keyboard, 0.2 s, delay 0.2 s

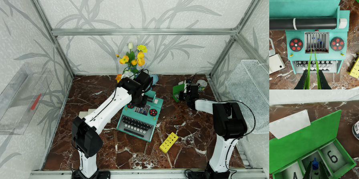R 353 830 606, 6 63 77, 100 0 -8, 13. L 19 668 420, 12 95 30, 93 0 -37, 20. Camera 873, 0 79 61, 100 0 0

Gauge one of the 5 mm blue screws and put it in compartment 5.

R> w1 z14 L> x1
